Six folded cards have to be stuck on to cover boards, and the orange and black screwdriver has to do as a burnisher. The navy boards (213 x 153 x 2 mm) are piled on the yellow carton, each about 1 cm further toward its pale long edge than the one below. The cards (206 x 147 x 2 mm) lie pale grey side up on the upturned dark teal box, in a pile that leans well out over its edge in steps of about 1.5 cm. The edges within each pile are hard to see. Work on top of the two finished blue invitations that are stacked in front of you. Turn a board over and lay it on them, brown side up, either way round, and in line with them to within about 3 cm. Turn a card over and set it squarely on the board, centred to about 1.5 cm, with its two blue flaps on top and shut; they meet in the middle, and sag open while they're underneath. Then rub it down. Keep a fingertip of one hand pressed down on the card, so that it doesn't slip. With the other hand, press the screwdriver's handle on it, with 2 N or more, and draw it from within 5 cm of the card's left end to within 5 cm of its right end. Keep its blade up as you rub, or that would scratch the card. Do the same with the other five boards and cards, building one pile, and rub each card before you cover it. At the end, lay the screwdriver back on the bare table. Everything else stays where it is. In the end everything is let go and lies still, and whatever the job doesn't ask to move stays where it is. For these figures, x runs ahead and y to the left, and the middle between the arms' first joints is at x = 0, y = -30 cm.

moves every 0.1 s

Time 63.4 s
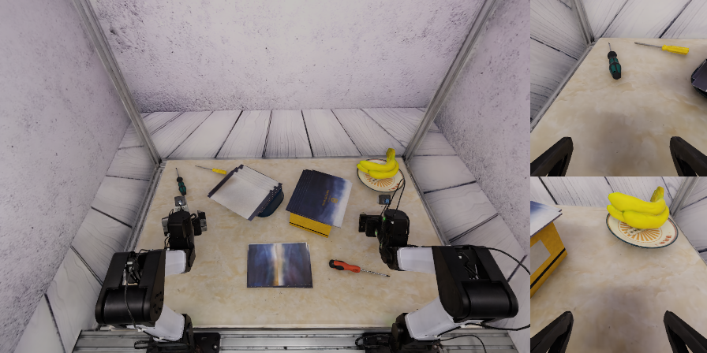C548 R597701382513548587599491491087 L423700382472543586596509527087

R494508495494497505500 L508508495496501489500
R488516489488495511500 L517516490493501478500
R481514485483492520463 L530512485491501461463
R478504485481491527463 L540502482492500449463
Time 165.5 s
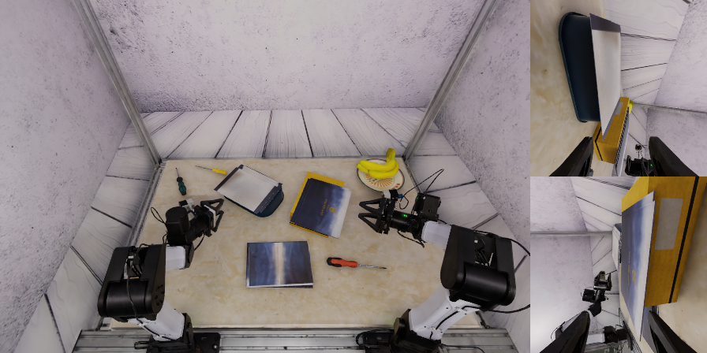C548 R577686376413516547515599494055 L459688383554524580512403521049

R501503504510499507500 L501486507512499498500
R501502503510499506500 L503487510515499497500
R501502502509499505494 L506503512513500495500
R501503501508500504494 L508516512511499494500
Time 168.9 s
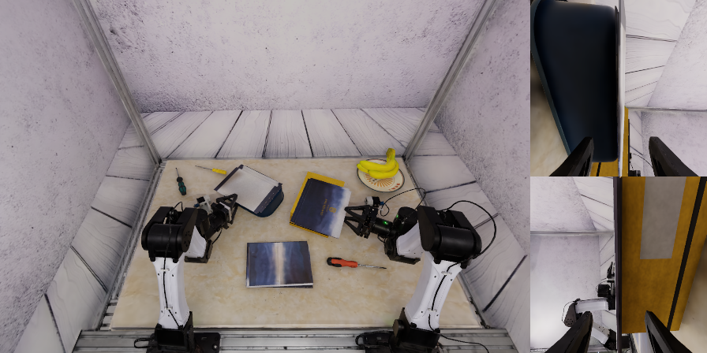C548 R567698380412503547502600498050 L469700399556510582504400509049

R500499500501500500460 L500500500500500500460
R500499500500500500460 L500499500500500500460
R500499500500500500468 L500500500500500500469
R500500500500500500489 L500500500500500500490
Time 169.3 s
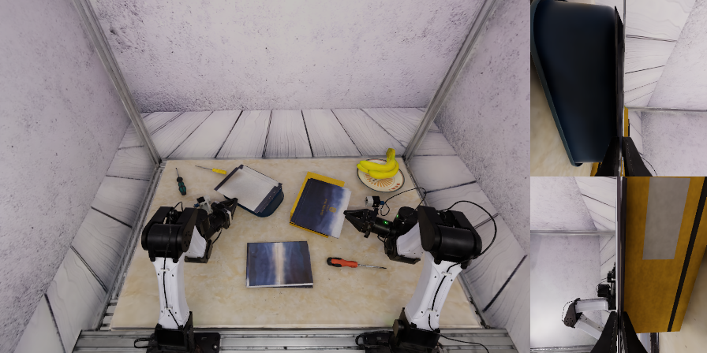C548 R567697380412503547503600499002 L469700399556509583504400509002

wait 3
R500500500
R500499500499500501499 L500501499
R500492500498500502499 L500494499500500498499
R500486500498500504499 L500488499501500497499
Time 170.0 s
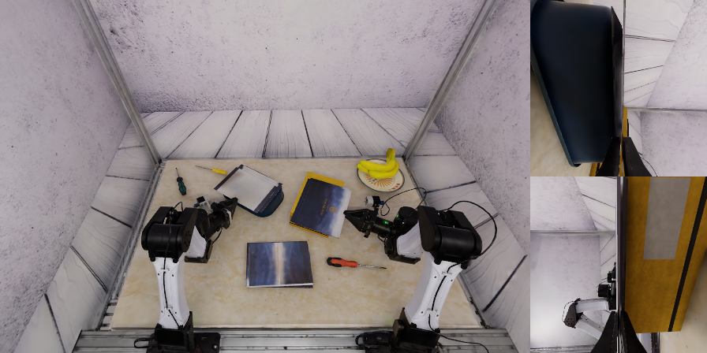C548 R567697380412503547502600498002 L469700399556509583503400508001

R498480500500501502499 L500482499502500500499
R497476499502502500499 L499476499503500503499
R489473492505502494499 L498470493504500513499
R482476484505502489499 L497468488505500522499
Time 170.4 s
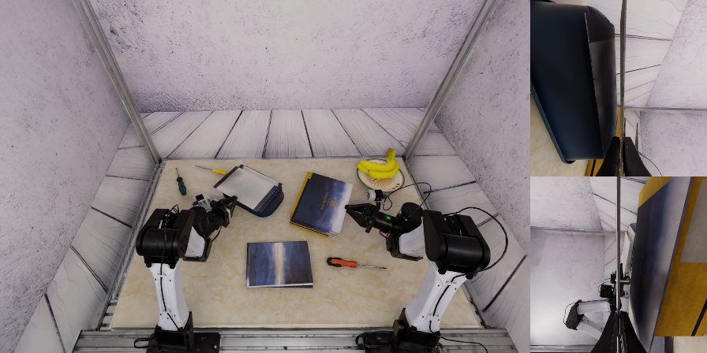C548 R565686379412501547504600505002 L469695397555511583508401508001

R474482476506502484499 L494461479507501531499
R472490473506501481499 L491458474509501537499
R473501472506502478499 L488464468509501541499
R475509472506502475499 L486472464507500543499
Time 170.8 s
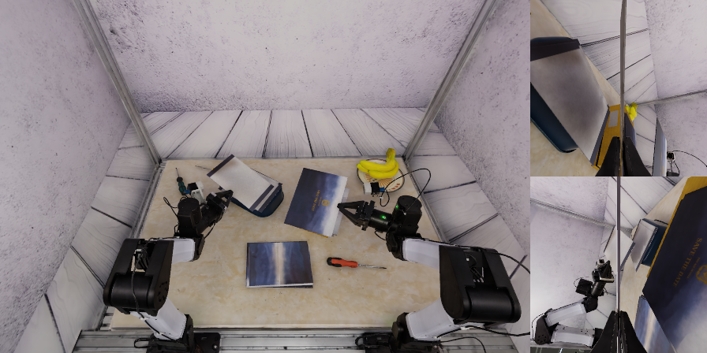C548 R555674371412508547521595523002 L466677390552516584538408494001

R478514471508502469499 L484481462506500547499
R481516470510502464499 L483485461505500550499
R485514470515502456499 L481484461507501557499
R488509471520501450499 L479480463508501562499
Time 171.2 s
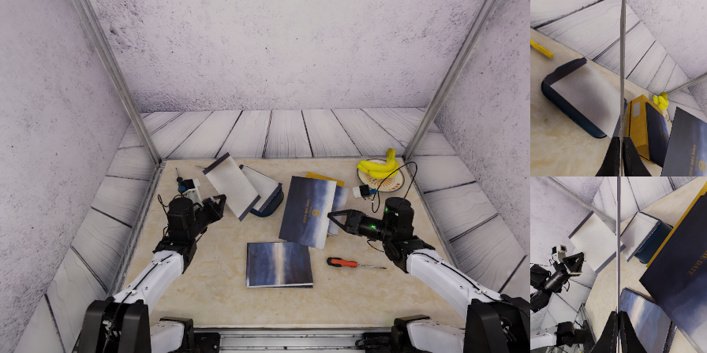C548 R545670360418527550550577540002 L462668378541529586575435486001

R491500472525499445499 L478472466510502569499
R495497472528498442499 L478468467510502573499
R498497472526498442499 L480479468505503575499
R502499473524499443499 L480491468500503577499
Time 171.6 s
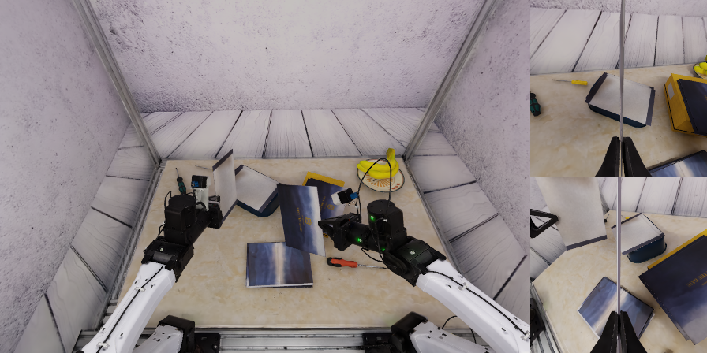C548 R537662350429544555570535562002 L460658369526538589597487477001

R504502474521500444499 L479507470493503577499
R506503476520502445499 L477515471489503576499
R501506477521502444499 L476517473487503573499
R495510478523502444499 L476518476486504571499
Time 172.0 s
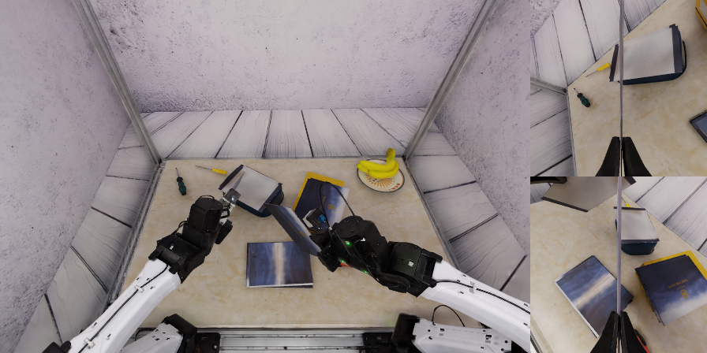C548 R528657336451561562565478573002 L460664360498556583574556464001

R481522478528498443499 L478514478488504563499
R470528478532494443499 L480509480491504556499
R465542484532492447499 L484501484495504543499
R464549489531490453499 L488494489498503533499
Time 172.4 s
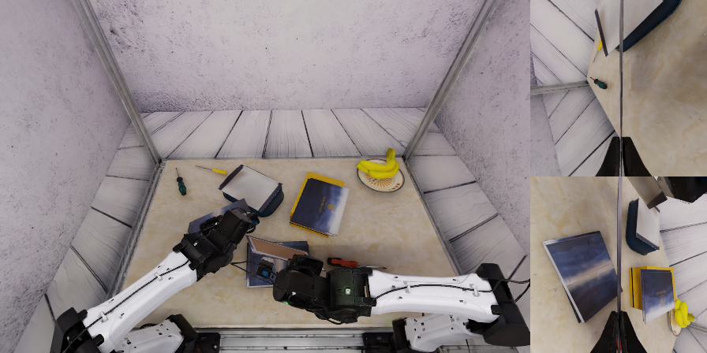C548 R512669323475564572527433569002 L458671354475559577533580449001

R479549498524494465499 L490490494501501521499
R488544504519496476499 L492488497502500512499
R498531507513500486499 L493487499503499506499
R504526507509501491499 L494487500503499504499
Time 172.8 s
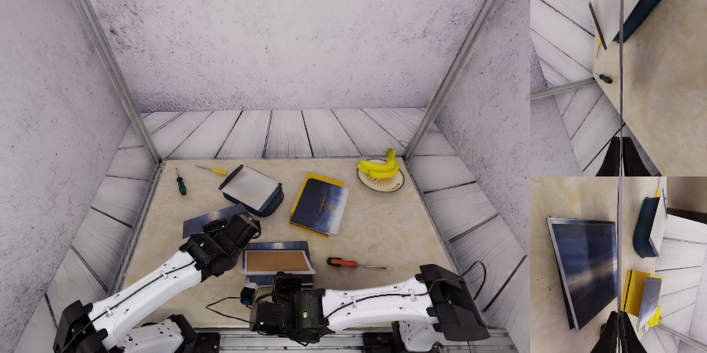C548 R506682322485559579504420560002 L458672353470557576522582448001

R506518506507502493499 L495487500503499503499
R508514505506502494499 L495487500503499502499
R508511504505502495499 L495488500503499502499
R508510504504502495499 L495488500503499502499
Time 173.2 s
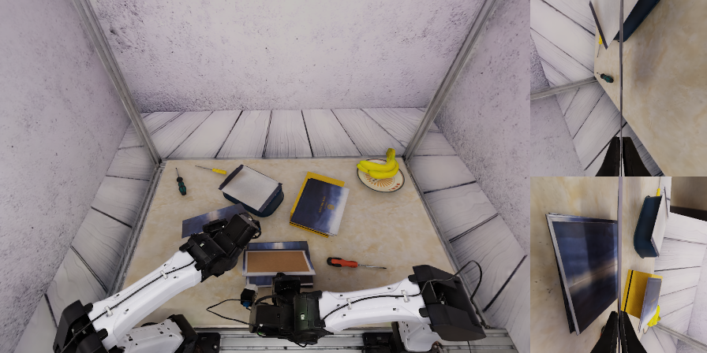C548 R506686322485557581503419558002 L457671353469556577521583448001

R507509504504502495499 L496488500503499501499
R507507504504502495499 L497490500
R507508504504502494499 L498494500
R508508504504502494499 L499498500
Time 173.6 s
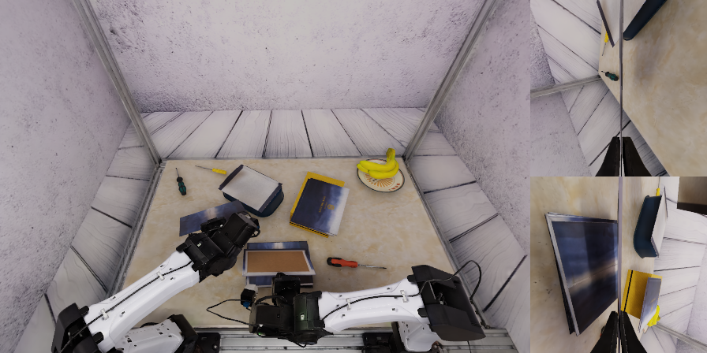C548 R506686323486557581503418557002 L456668353468554578521584450001

R507507503504502495499
R506504502503501496499
R504501501
R503500500
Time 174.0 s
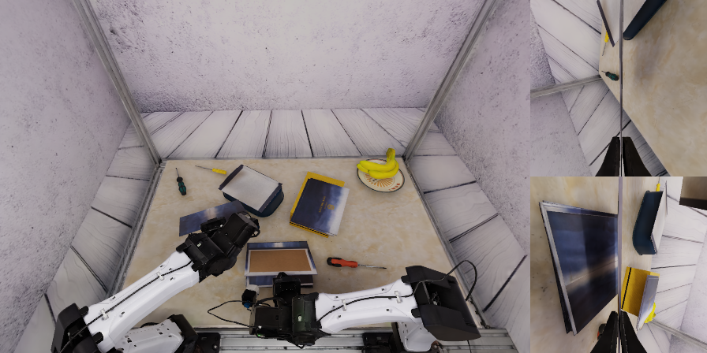C548 R507687323489554583500416555002 L456668353468554578520584450001

R502501500
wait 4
R498501500499500501499
R496502500499500502499
R494507501499500503499
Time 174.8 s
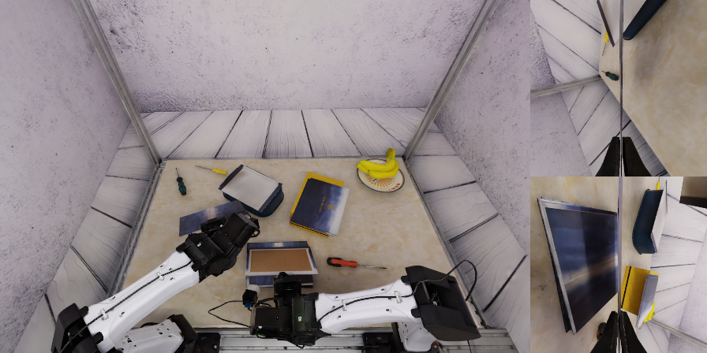C548 R508688323489554583500416555002 L456668353468554578520584450001

R492511502499499504499
R491519503499499505499
R490523505500499504499
R488526505499499504514
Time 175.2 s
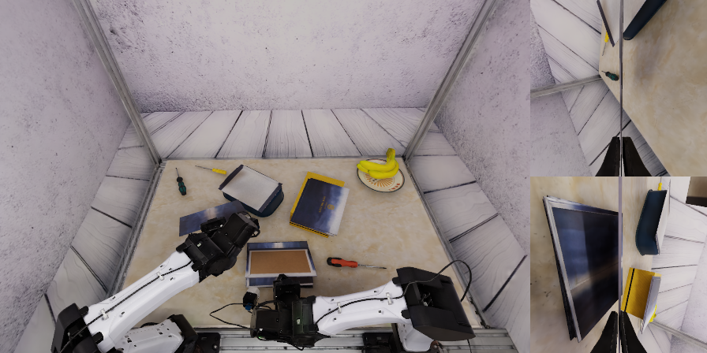C548 R507692324489553584500415553002 L456668353468554578520584450001

R487529505498499504513
R488533506496499504510
R490532506496499503500
R491527505496499502500
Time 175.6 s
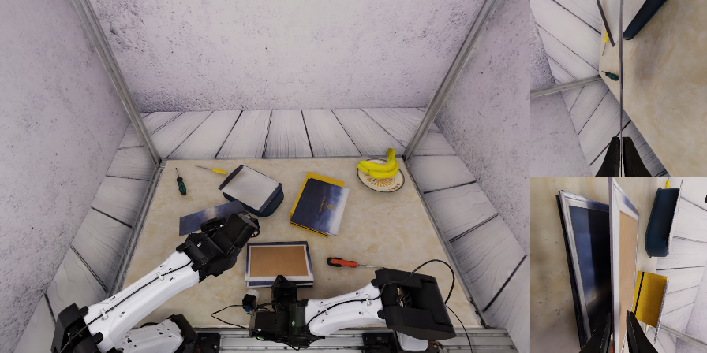C548 R506703326489552585499415552014 L456668353468554578520584450001

R493524504497499501500
R496516502497500501500
R500512501496501501500
R502506494496502501500
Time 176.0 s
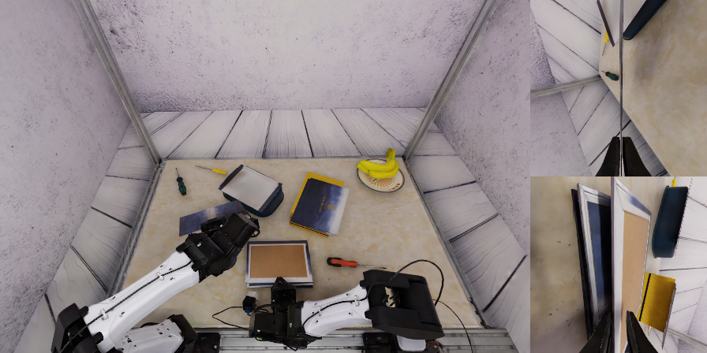C548 R506707326490553585499415553014 L456668353468554578520584450001

R504504488496502501500
R501507477491498499500
R497509468486494499500
R505502470475489500500
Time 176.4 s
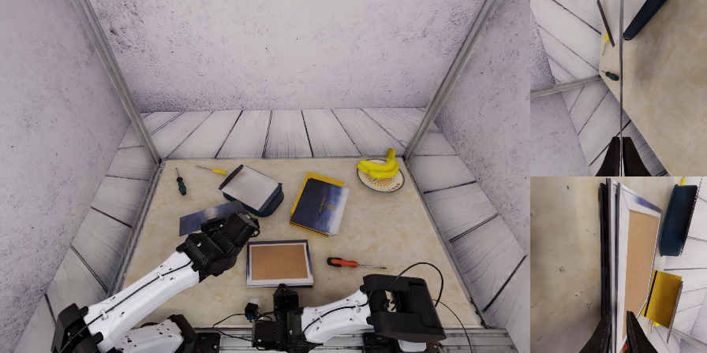C548 R508709320490558581495418557014 L456668353468554578521584450001

R516493475466486502500
R532480489461484507534
R538475501459483510534 L499501499500499500499
R541482508462483512519 L502503494
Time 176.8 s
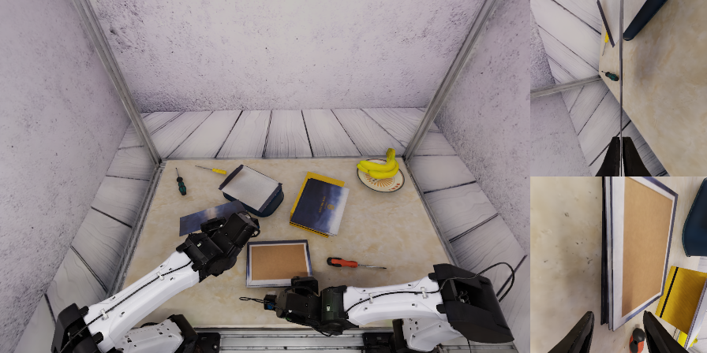C548 R521702323479578559498440580047 L456668353468554578521584450001

R539489508465481513500 L504505489499499499499
R537496503469479514500 L516507475499503498499
R535497500472478517500 L524508465499506497499
R530495498478478519500 L542508455501512496499
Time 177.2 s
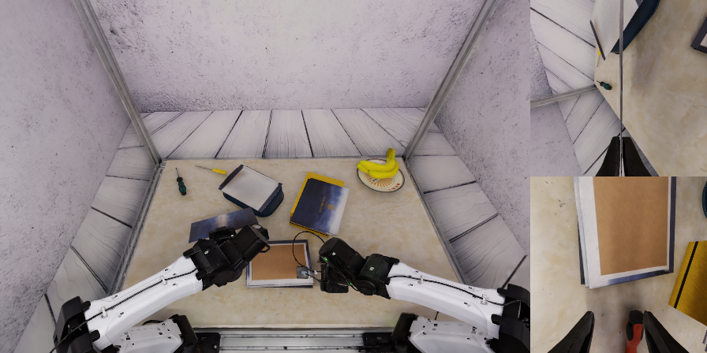C548 R538700332470587538502461592047 L464670347476556579520583447001

R527493497482479522500 L551507451503514495499
R525492501487482523500 L560513453503515496499
R525492507490485524500 L564517458503513498499
R520495511492489523500 L561520472504508499499
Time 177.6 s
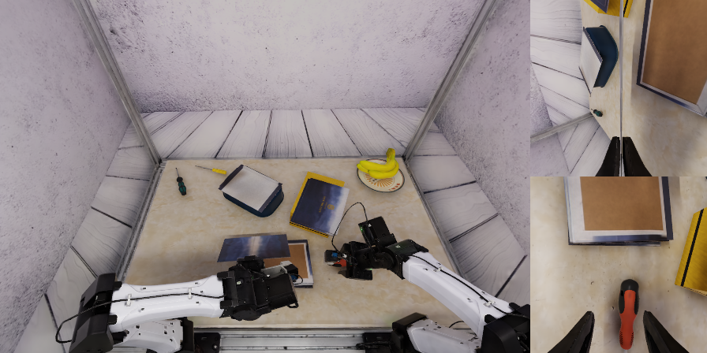C548 R557702339456587522507479597047 L489678329498558581506581442001

R515498514494491522500 L558521482506504499499
R505494515497493519500 L542520494506500499499
R499491515500495516500 L530518501506498498499
R493487510502495513500 L515512504506498498499
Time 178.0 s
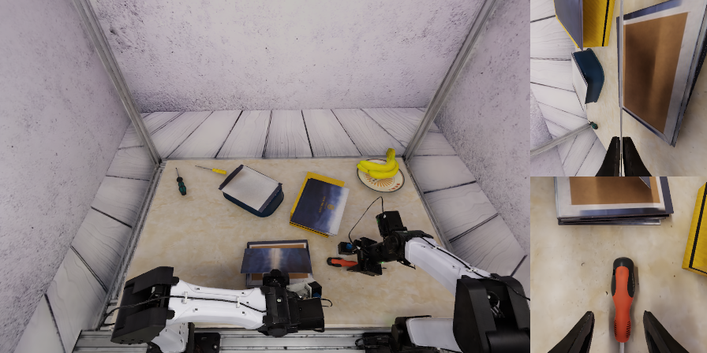C548 R563706342448584514509489599047 L502689326499558582502582442001

R490485506503495511500 L506509504506498499499
R489484504503495510500 L500505503505499500499
R489484504503496510500 L495504502505499502499
R490485504503496509500 L493502502504499503499
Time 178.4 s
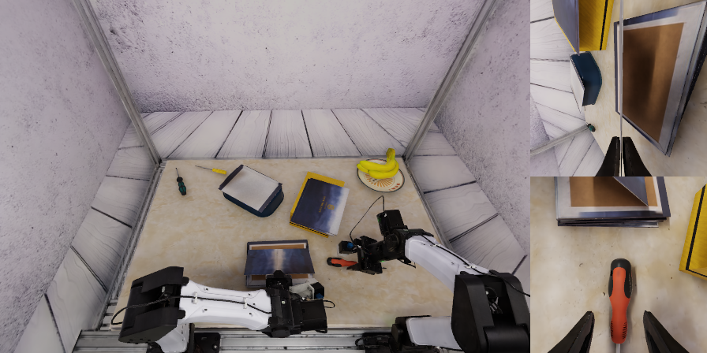C548 R563706343446583514507488599047 L504691326499557582504582443001

R490486504503497509500 L494500502504499503499
R491488503502497508500 L494499502504499503499
R492491501501498507500 L494499502504499503499
R494494499500499505500 L494499502504499503499
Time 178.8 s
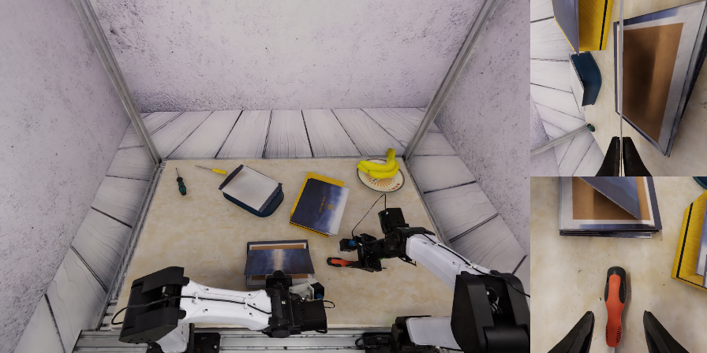C548 R562703344442580515506486599047 L504691326499557582504582443001

R496497499500499503500 L494499502504499503499
R498499499 L494499502504499503499
L496499501503500502499
L497499501
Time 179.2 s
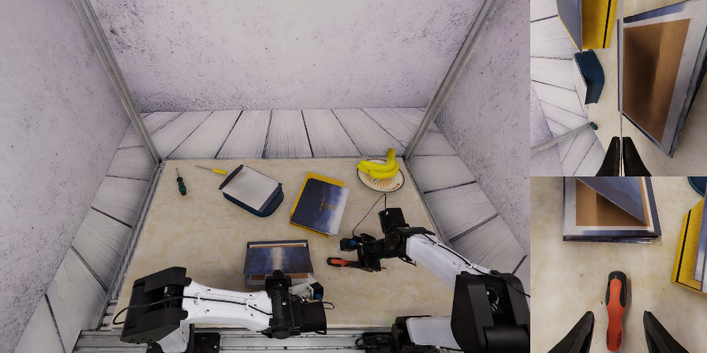C548 R561702344439578514505486599047 L503691326498554584504584446001

L497500500
hold
hold
hold
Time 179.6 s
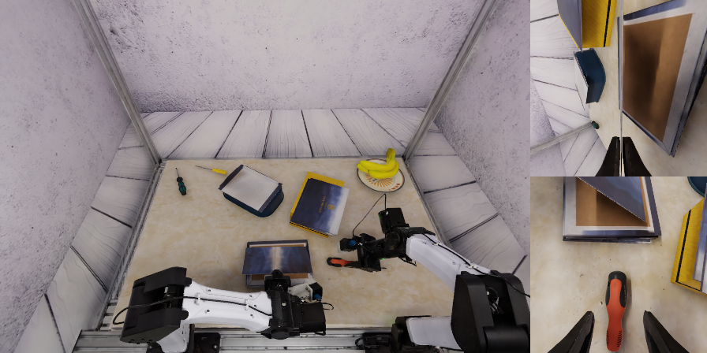C548 R561702344439578514506486599047 L502691326498554584503584447001

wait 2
R499502507502503500500 L502501500
R498503513504505500500 L503502500499499499499
R492510515504506500500 L507507501499499498499
R487518514503506500500 L511511502499498497499
R483526507500504499500 L514518503499498496499
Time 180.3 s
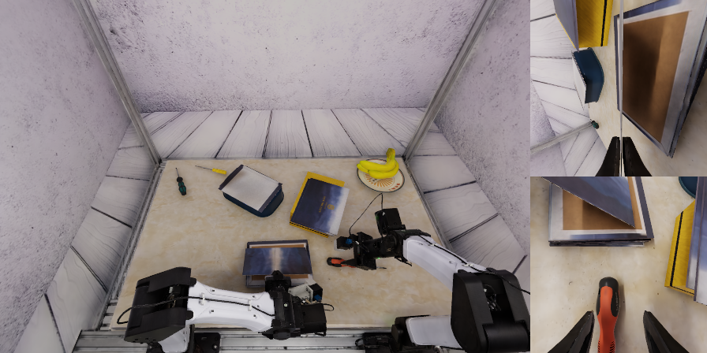C548 R558705347438577518509484598047 L503693326497554584502584446001

R484529503499503498500 L516522505499499495499
R488524502499502498500 L515526506500499494514
R492520501499502498500 L512530506499499495513
R496513502 L509535506497499498509
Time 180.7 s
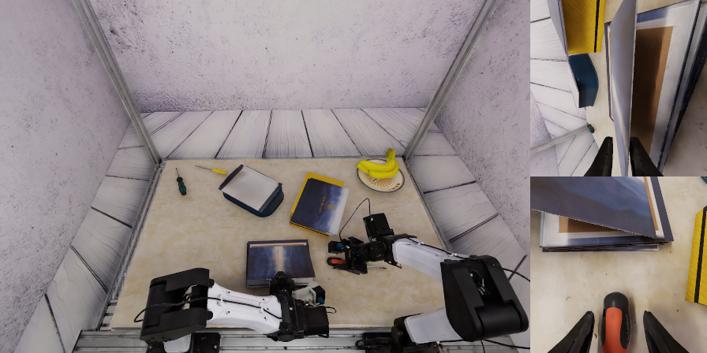C548 R554711346439577515508487599047 L506699327498552585504585448013

R499509501 L507533506497499499500
R500507501500501498495 L505527505
R501506500500501498495 L503524504497500500500
R501506500 L499516501497499500500
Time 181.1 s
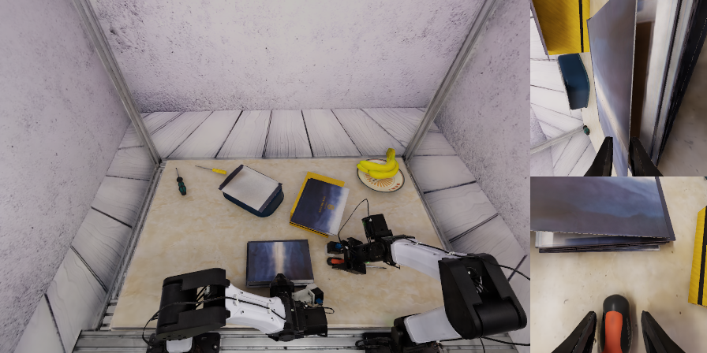C548 R553712346439577516509487599043 L505708329496552585503585448013

R501505500 L496512499497498501500
R501505500500501498460 L495508491497497501500
R501505499500501498460 L495506483496497501500
R503504494496502498471 L497505475489503506500
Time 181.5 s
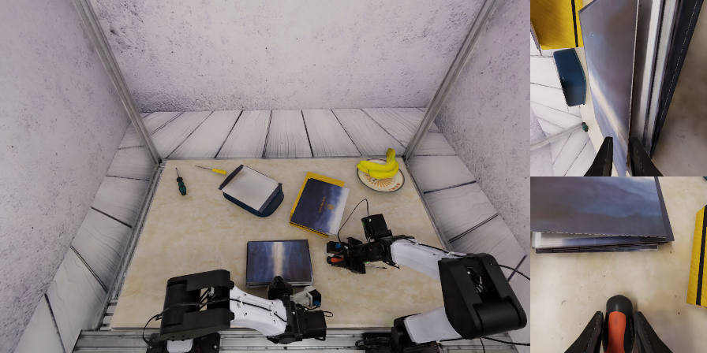C548 R553712346439578517509486599029 L504709327494552585503585448013

R505504489493503497471 L502503470481509510500
R502496486490505494471 L502494488471510504500
R499487483488508491490 L500483505464510497500
R481475487488508488490 L492485525469503492486
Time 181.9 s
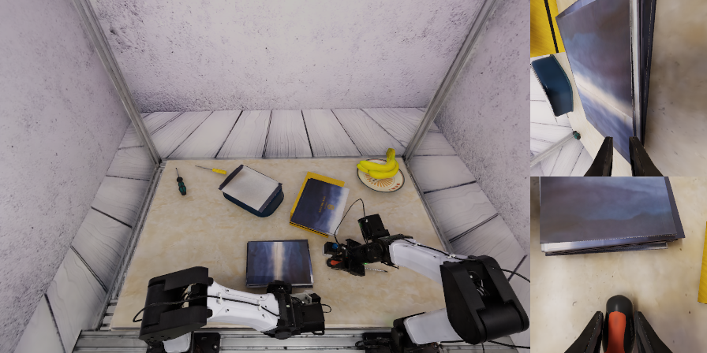C548 R552712343444582512511493599029 L502706325497570571497571430008

R464464497492508487490 L484497533476499492486
R444463509494506487490 L490516518484501497500
R435469512493507487490 L497525504488503499500
R433485509490508485490 L508522496492505497500
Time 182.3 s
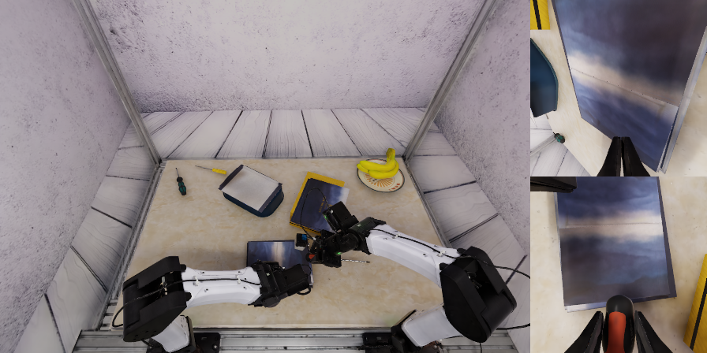C548 R530701345454588507508497600029 L495708333494579561502561421000

R434494505489509484490 L511520496494504496500
R435496504491509484490 L508520496495503497500
R434495505493509485490 L506518495496502497500
R435493508497508490490 L504515494496502498500
